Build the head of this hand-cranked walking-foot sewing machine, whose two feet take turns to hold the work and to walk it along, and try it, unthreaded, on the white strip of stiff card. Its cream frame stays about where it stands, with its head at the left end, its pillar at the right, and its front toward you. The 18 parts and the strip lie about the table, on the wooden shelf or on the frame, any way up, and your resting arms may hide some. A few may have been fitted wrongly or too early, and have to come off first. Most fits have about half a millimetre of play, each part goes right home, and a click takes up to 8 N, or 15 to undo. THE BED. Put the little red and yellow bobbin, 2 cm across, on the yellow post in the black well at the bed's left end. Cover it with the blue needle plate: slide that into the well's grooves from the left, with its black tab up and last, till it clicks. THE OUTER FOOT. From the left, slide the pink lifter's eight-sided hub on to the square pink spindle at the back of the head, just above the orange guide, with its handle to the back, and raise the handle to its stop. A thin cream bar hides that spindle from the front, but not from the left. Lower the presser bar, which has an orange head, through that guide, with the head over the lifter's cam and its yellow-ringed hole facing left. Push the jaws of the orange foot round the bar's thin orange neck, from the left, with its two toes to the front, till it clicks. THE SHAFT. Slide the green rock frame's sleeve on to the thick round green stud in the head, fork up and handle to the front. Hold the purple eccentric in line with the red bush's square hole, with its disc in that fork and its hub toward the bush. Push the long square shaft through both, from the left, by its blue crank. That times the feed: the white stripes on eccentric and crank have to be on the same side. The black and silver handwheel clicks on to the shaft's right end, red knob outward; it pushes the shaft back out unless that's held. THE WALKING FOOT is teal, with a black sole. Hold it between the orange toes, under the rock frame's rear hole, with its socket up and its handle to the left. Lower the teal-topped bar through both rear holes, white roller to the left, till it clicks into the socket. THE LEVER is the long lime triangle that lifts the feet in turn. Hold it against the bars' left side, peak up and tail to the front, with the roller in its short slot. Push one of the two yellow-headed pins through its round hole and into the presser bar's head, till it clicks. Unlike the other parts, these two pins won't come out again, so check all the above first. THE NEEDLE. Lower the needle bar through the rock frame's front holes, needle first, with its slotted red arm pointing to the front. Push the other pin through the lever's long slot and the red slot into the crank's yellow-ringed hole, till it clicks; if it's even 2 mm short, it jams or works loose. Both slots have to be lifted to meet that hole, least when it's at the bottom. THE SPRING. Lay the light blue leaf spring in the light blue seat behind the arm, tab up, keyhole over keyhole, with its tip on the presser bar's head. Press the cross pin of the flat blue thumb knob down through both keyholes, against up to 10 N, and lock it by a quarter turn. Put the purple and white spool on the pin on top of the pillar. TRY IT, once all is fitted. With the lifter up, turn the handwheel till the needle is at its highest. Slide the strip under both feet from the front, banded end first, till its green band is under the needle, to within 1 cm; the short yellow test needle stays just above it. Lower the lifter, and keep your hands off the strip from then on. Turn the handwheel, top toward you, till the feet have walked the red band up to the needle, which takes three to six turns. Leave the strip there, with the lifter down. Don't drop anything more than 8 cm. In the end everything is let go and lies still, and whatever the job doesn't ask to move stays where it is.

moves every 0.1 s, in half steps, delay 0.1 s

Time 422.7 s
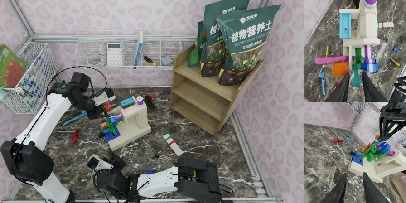C550 R451686331450527582563446556036 L450665370540588527553501415027

L497490496
L498490498
L500494500
hold
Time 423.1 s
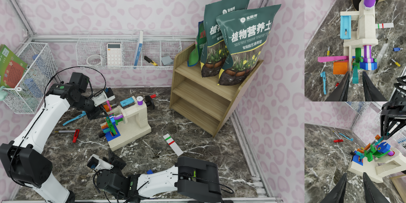C550 R451686331450527582563446556036 L450663370540587529553504415027

hold
hold
hold
hold
L500502500498500500473
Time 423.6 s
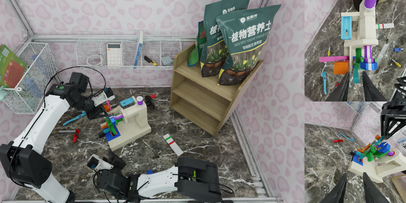C550 R451686331450527582563446556036 L450663370540587530554504416027

L500502498498500500473
L500502498498500500490
L500502500498500500491
L500502500498500500491
L500502500498500500491
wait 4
L497508496494500503491
L495516495492500503491
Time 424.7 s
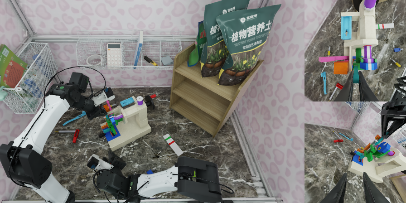C550 R451686331450527582563447556036 L450663370540587529554504416010

L492522491491500504491
L492528489489498506491
L490534488485498507491
L489540486483498507491
L487546482481498510491
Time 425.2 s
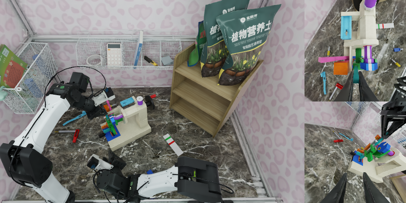C550 R451686331450527582563447556036 L450664370540587529554503416010

L484546481481498510491
L484552479480498512491
L482558477476496513491
L483558477477498510491
L483562475476498511491
L481568473472496513491
L481570473472496513491
L480576471470496514491
L478582469468496514491
L478582469468496514491
L478582469468496514491
L480582469468496514491
L480582469468496514491
L480582469468496514491
L480582469468496514491
L480582469468498514491
L478582469468498514491
L480582469468498514491
L486560478476498511491
L491540485485498507491
L495518495492500503491
L500498502500500500491
L498496500
L498494498
L498490498
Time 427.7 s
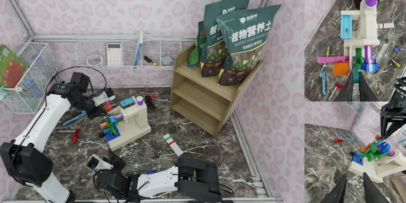C550 R451686331450527582563447556036 L450664370540587528554502416010

L498488498
L498488498
L498492498
L496494501
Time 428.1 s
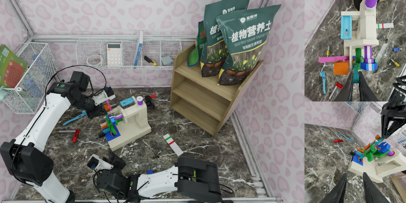C550 R451686331450527582563447556036 L450663370540588528554502416010

L498494500
L498494498
L498496498
hold
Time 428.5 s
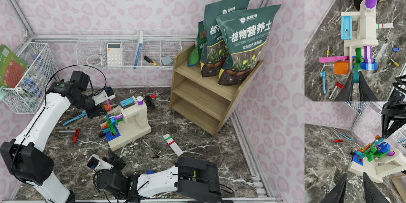C550 R451686331450527582563447556036 L450663370540588527554502416010

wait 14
L500492498
L500484498502500498491
L502478500
L502476500504500497491
L504476501
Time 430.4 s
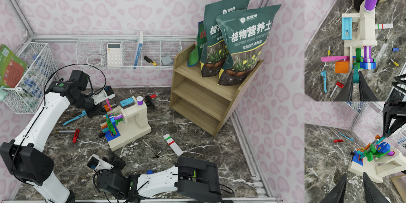C550 R451686331450527582563447556036 L450661370539588528554503416010

L505478503506502497491
L507476505505502495491
L508474509507502495491
L508476509507502495491
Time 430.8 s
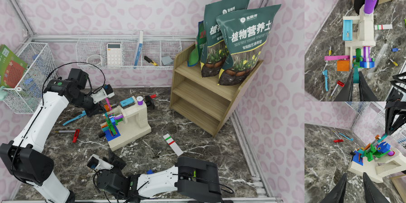C550 R451686330450527582563447556036 L450659370539587529554503416010

L508478509507502495491
L508488509505502495491
L508492511505502495491
L508492511505502495491
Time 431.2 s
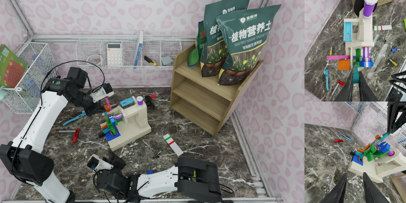C550 R451686330450527582563447556036 L450657370539587530554504416010

L508492511505502495491
L508492511505502495491
L508492511505502495491
L508494509505502495491
L508494509505502495491
L506494509503502495491
L506494509
L506494509
L505498507
L503498508
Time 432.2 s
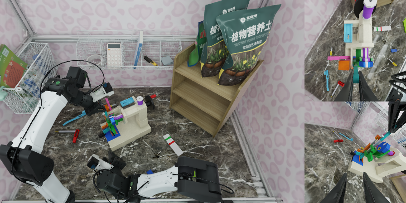C550 R451686330450527582563447556036 L450656370540586530554504416010

L503498508
L505498507
L505498507
L505498507
L505500507
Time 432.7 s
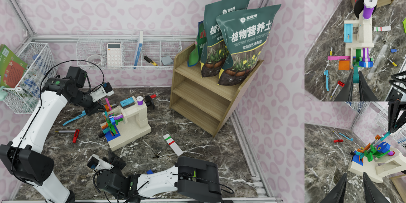C550 R451686330450527582563447556036 L450656370540586530554504416010

L505500505
L505498505
L505498505
L505498505
L505498505
L503504506
L501508506
L501512506500500500491
L499516504
L501516504
L501516504
L501514504
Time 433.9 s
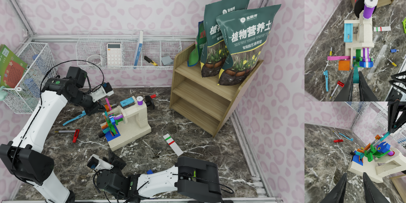C550 R451686330450527582563447556036 L450656370541586530554503416010

L501514504
L501512504
L501512504
L501512504
L501512504
L501508504
L499506504
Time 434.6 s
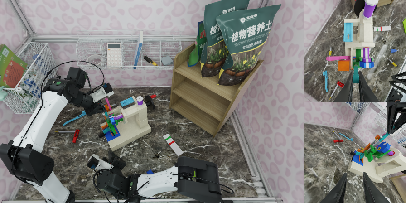C550 R451686330450527582563447556036 L450657370541586529554503416010

L498506502
L498504502
hold
hold
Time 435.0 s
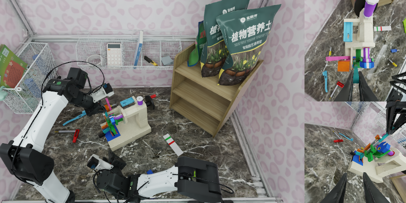C550 R451686330450527582563447556036 L450658370541587529554502416010

hold
L498502502
L498504500
L498504500502500500517
L498504500500500500517
L495504497498500502514
L483520473486498511500
L477528464480496514500
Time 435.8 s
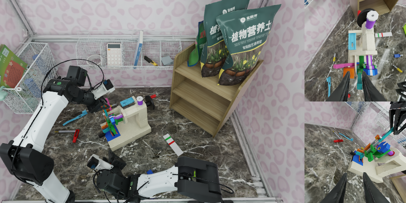C550 R451686330450527582563447556036 L453655375547581536553507416026

L475528462480496514500
L475528462480496514500
L477528464480496514500
L481524465482498511500
